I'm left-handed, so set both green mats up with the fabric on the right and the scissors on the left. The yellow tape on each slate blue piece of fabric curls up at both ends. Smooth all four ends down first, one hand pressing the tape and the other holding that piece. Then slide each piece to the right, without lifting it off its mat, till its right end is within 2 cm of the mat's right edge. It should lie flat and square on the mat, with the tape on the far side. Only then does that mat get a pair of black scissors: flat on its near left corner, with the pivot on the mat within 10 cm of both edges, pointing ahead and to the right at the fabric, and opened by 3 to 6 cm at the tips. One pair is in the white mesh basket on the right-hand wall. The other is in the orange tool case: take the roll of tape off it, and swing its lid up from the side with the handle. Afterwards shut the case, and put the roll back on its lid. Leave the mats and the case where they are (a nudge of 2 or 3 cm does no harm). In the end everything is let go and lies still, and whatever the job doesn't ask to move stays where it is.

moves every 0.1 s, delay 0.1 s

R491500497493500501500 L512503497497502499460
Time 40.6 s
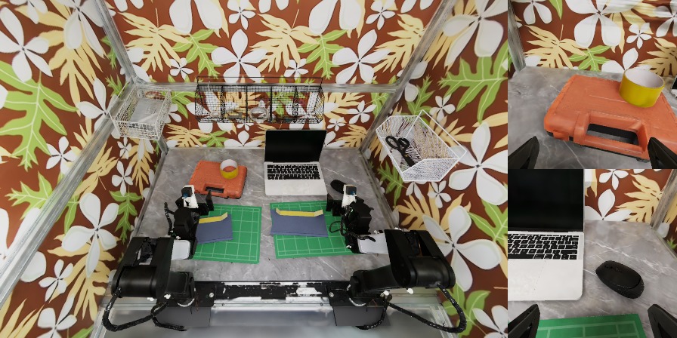C551 R595693372503528596600495498094 L443686369499515599600491502095

R483501495486500502500 L524506494493504499460
R467499490474500504500 L545511489488508498460
R459501487463502505500 L557514486483509497460
R456514478451504505500 L563520485479509497460
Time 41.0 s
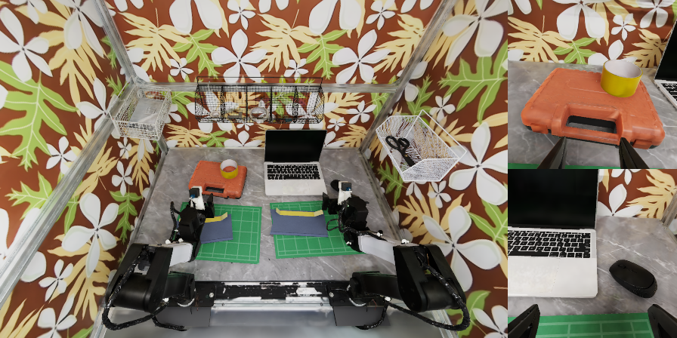C551 R586689372498537593600497503094 L454687366509521597599490493037

R459528468443506504500 L562524485476508498473
R462537459438506503500 L559527483475507499491
R462535454437506502500 L558528482474506499500
R469528454445506501500 L558529482474506499500
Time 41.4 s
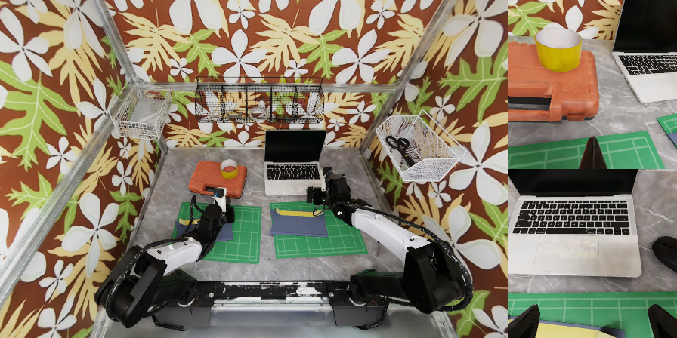C551 R568688372493573568600505504094 L479691361526539588596484478000

R474521455452505501500 L559528482475506499500
R484515459463504501500 L560526482475507499500
R489510465471503500500 L562524482476508499500
R495506473481502500500 L564522482476509498500
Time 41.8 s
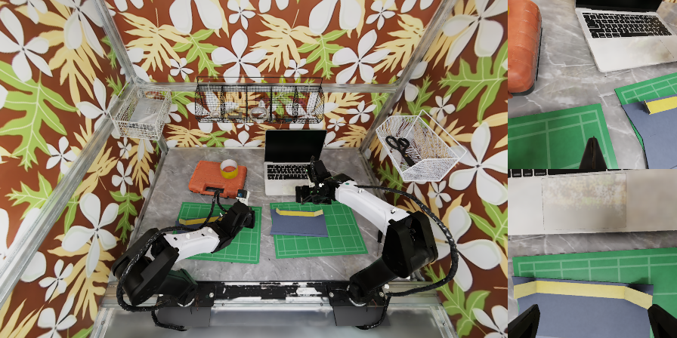C551 R559692365494594534600507499094 L501698355537558572593477471000

R497503480488501499500 L567522479476510497500
R499501486493501499500 L558520480478509497500
R499500491495501499500 L550517481481508498500
R499499494496500500500 L534513486485505499500
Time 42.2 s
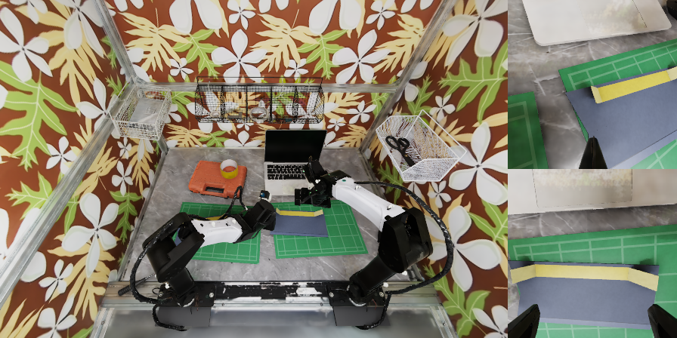C551 R558694360494597524600507496094 L522704351546571554589468467000

R499499495497500500500 L525509489488504499500
R499499496 L514506492492502500500
R500500497 L507504495495501500500
L503502497497501500500
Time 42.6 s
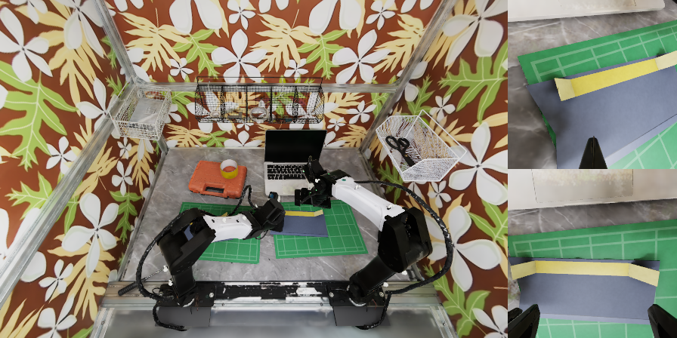C551 R558693360494597522600507496094 L529707348548575545587464467000

L503501498
L502501499
L502501500
L502500500
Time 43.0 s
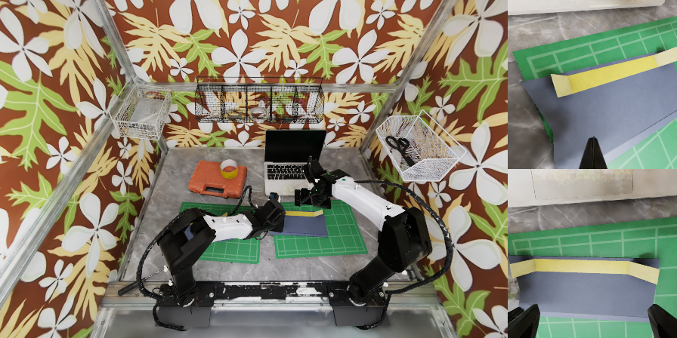C551 R558693359495598521600506496094 L530707347549576543587463467000

hold
hold
hold
hold
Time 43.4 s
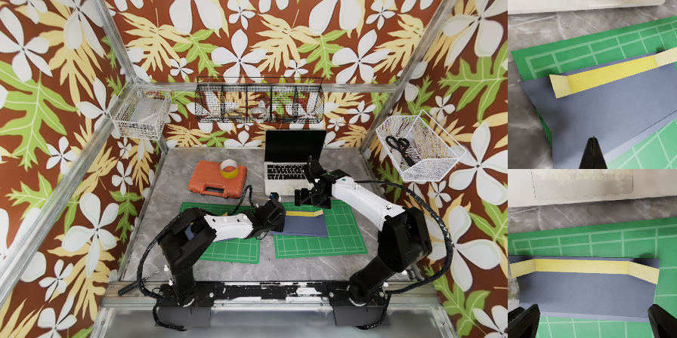C551 R558693359495598521600506496094 L530707347549576543587463467000

hold
L504507502
L508513504
R500508502 L512520506
R501516503 L514522507
R503531505 L512515507502499497500
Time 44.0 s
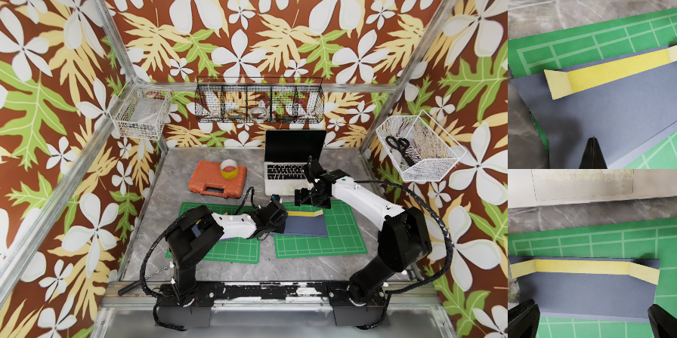C551 R558694360494598521600507496094 L531713348547578541588465467000

R506545505 L509508507503499497500
R508548505 L504504504503499498500
R508543507 L501504502
R510532508 L498504501
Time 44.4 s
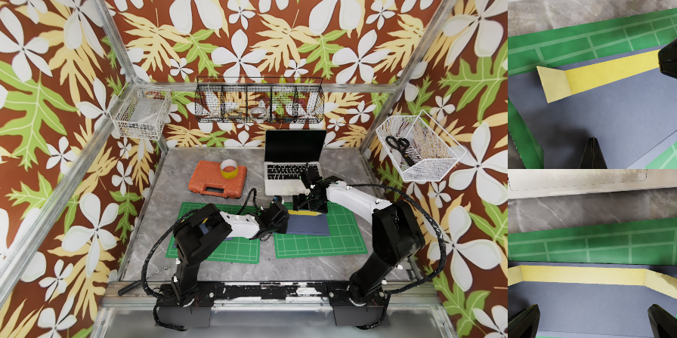C551 R558706359495598519600506496094 L534716349549576542587463467000

R511525507503500501500 L497504501
R514518504 L497504501
R516515502 L497504501
R517513499 L496504500
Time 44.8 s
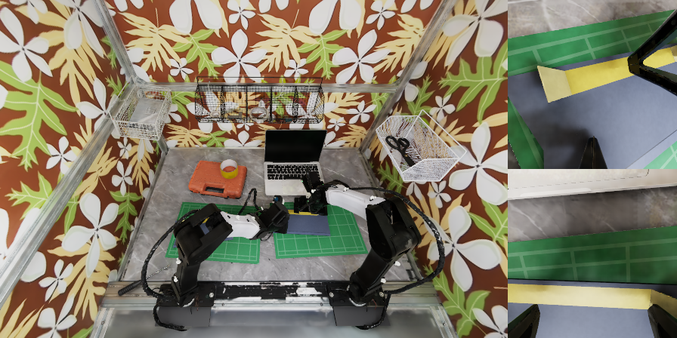C551 R560713361495598520600507495094 L535716349550576542586462466000

R517513496 L496504500
R514513492497499499500 L496504499
R511513489496499498500 L496504499
R509511490496499498500 L496504499
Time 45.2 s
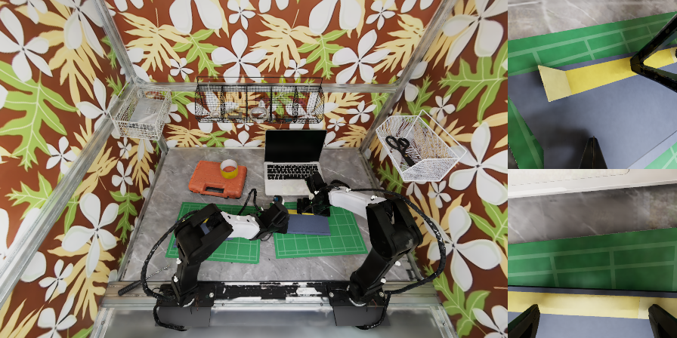C551 R564715362495598521600507495094 L535716350550575543586462466000

R509511490496499498500 L496504499
R507502493498499499500 L496504499
R505493497499500499500 L496504499
R500492488500500498500 L496504499
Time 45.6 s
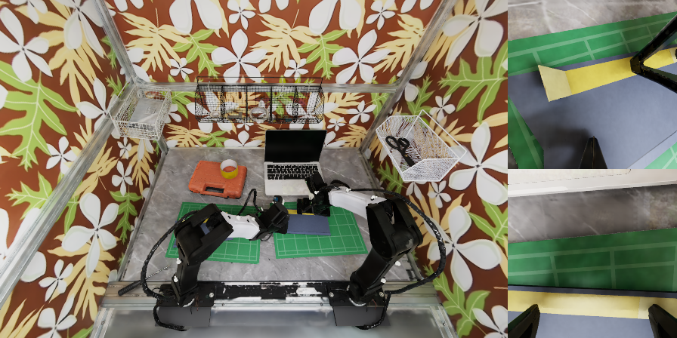C551 R564715361494598521600507496094 L535716350550575544586462466000

R495491480500500497500 L496504498
R491493469501500496500 L497504498
R488497460500501494500 L497504498
R494505465499502494500 L497503498
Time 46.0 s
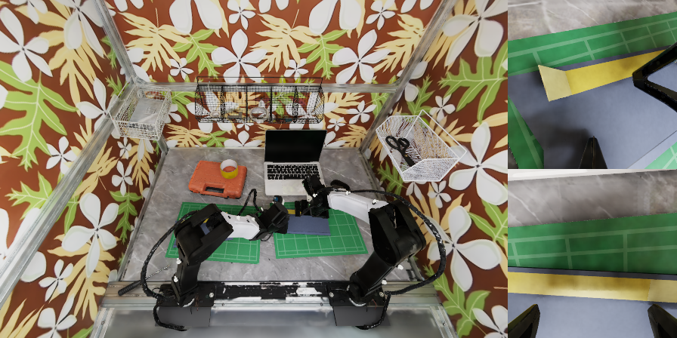C551 R561713357495598521600505498094 L535716350550575544586462466000

R500510475499504494500 L497504498
R508514483499505495500 L497503498
R511516487498504495500 L497503498
R511514488498502496500 L497503498
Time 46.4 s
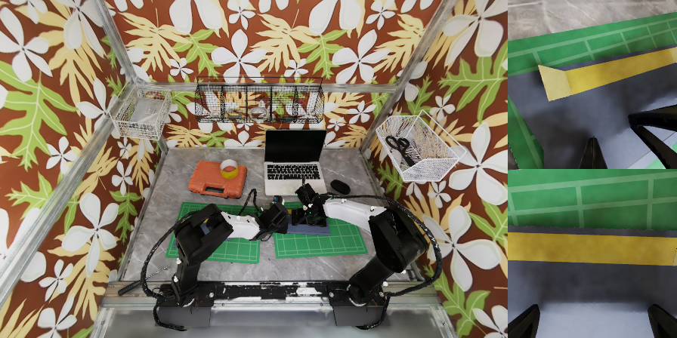C551 R558716349499598519600501498094 L535716350550575544586462466000

R511513488496502496500 L498503498
R511513488496501496500 L499496499
R511513488496501496500 L501489499
R511513488496501496500 L503478502
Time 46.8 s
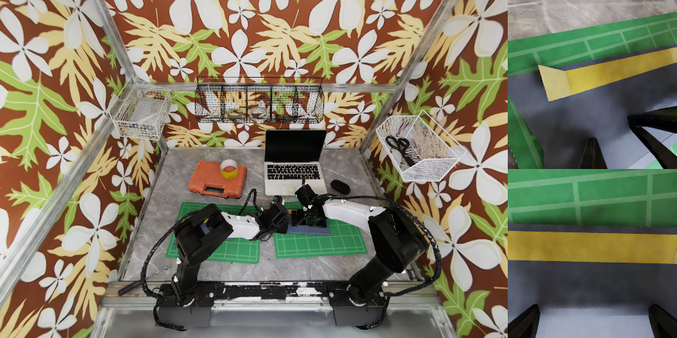C551 R558716349500598520600501497094 L535716350550575544586462466000

R511513488496501496500 L505468505
R511513488496501496500 L510469520
R511513488496501496500 L517471534502501496500
R511513488496501496500 L519473542504501492500
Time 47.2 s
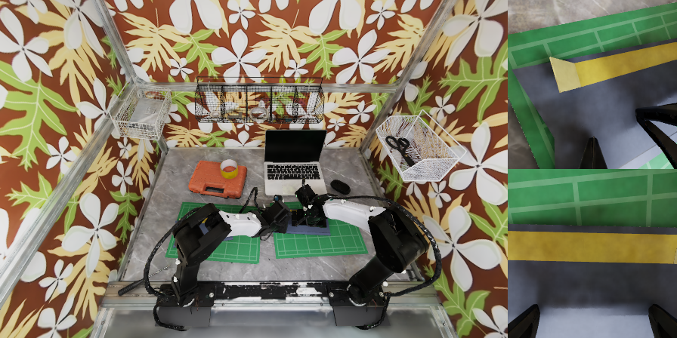C551 R558716349500598520600501497094 L533715350543581540590468469000

R511513488496501496500 L518479543505502491500
R511513488496501496500 L509485529504504491500
R511513488496501496500 L505486520505505490500
R511513488496501496500 L501488515506505490500
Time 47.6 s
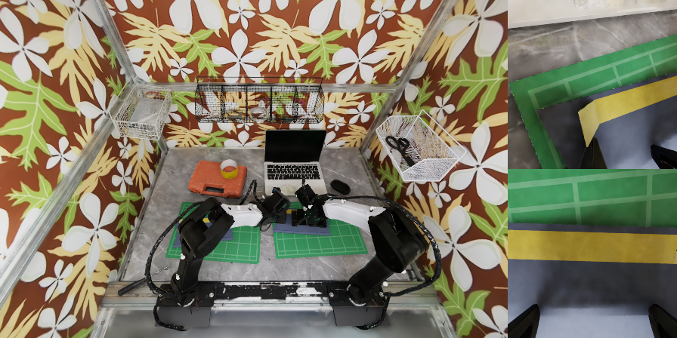C551 R558716349500598520600501497094 L532716358541582540590468472000

R511513488496501496500 L496491514507504492500
R511513487496501496500 L492495514506502494500
R511513487496501496500 L488499514505501496500
R511513487496501496500 L488503513504500498500
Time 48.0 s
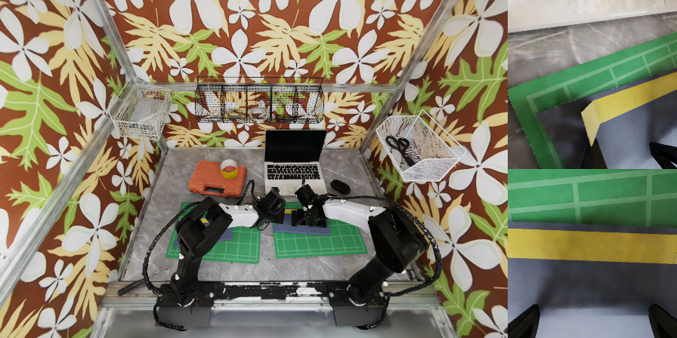C551 R558716349500598520600501497094 L532716359548578539587463468000

R511513487496501497500 L489507514504499499500
R511513487496501497500 L489507514504498501500
R511513487496501497500 L489507513503498502500
R511513487496501497500 L488507512502497503500
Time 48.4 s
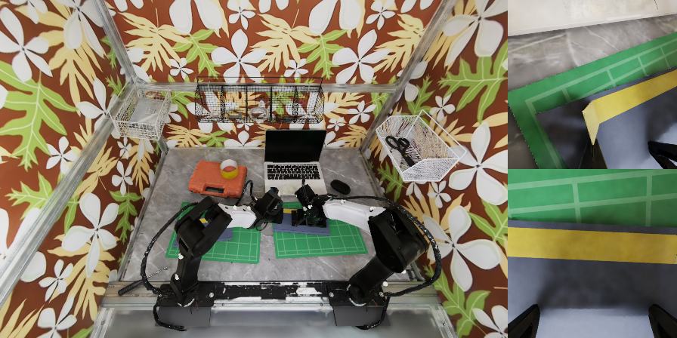C551 R558716349500598520600500497094 L532716359552575540585459465000

R511513487495501497500 L488508512502497503500
R511513487495501497500 L488503512502497503500
R511513487496501497500 L488498511502497503500
R510513487495501497500 L487489511502497503500
R510513487495501497500 L488478512502497503500
R509508491498501497500 L488474512502497503500
R507504496500501498500 L493470511503498501500
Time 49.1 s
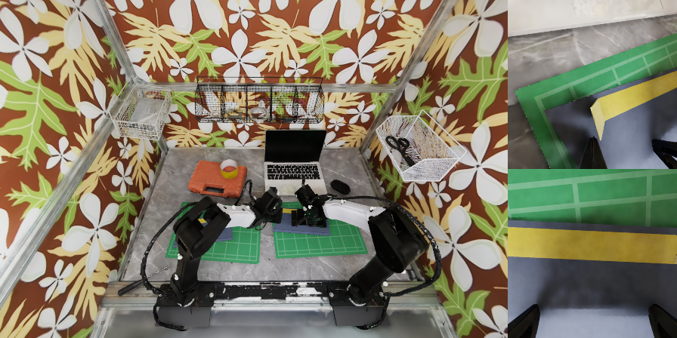C551 R558716349500598520600501497094 L529716359549578539586462467000

R507498497 L500471511505500498500
R506491499501501499500 L505471512506501496500
R506488498 L510468515508501493500
R506484500 L512468516508501492500
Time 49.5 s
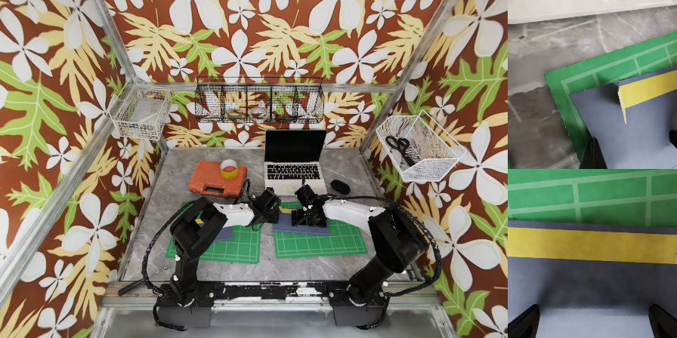C551 R558716349500598520600501497094 L525716358543582537589466471000

R505485500 L513468516508501492500
R505489500 L513467516509502492500
R505493499 L514468516509502492500
R506495499 L514471513508502492500
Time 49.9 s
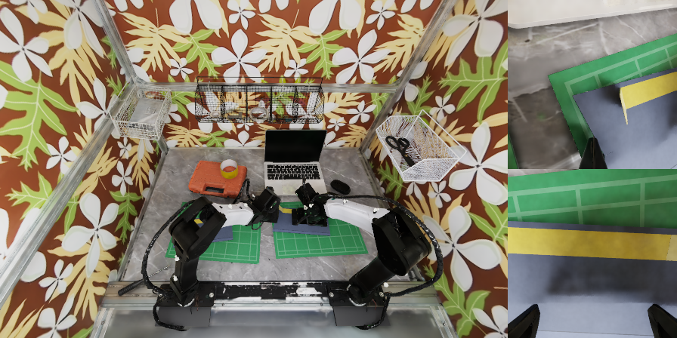C551 R558713349500598521600501497094 L524716358543582537590467471000

R505495500 L512480510506501494500
R505495500 L508490505503501496500
R504495500 L504498501
R503497500 L502501499
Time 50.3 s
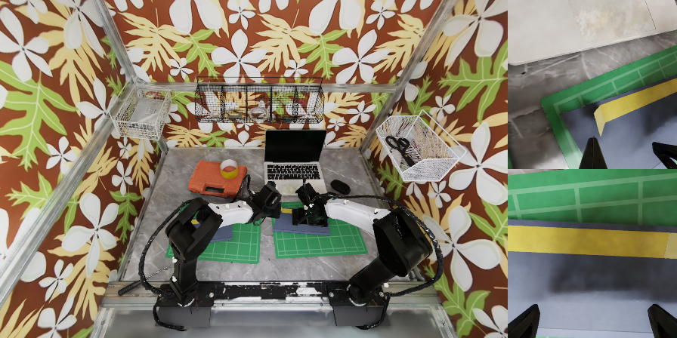C551 R559713348500598521600501497094 L527708362548577543587464467000

R503499500 L502502499
R502501500 L501502498
L500503498
L500503498
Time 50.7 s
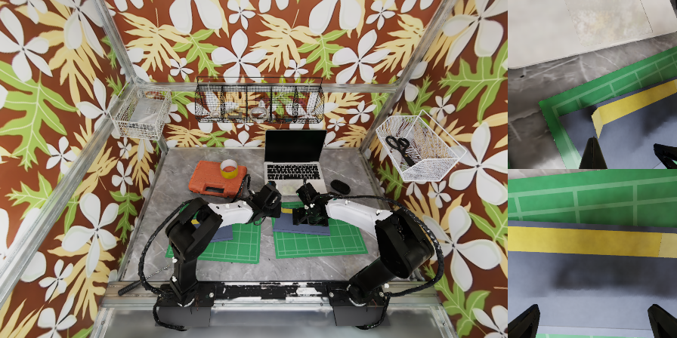C551 R559712349501598522600500497094 L528708362549576543587463467000

L500503499
L500503499
L500503499
L499503499
L499503499
L499503499
L499502499
L499502499
L499502499
L499502499
L499502499
L499502499
L499502499
R505503502499502500500 L506501502
R510505504499503500500 L512500504
R512510505499503500500 L524499507
R510515504499502499500 L533498509
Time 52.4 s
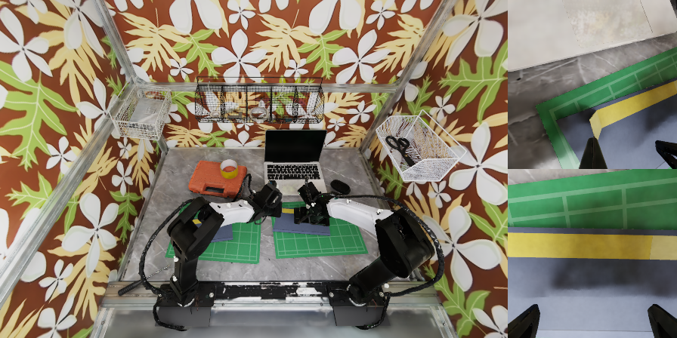C551 R561712350501598522600500494094 L529708364549576543587463467000

R506519497497500499500 L533503504
R504521492496499499500 L526509500
R503517489495499499500 L503516500499497502500
R502514489495499499500 L488517503499496502500
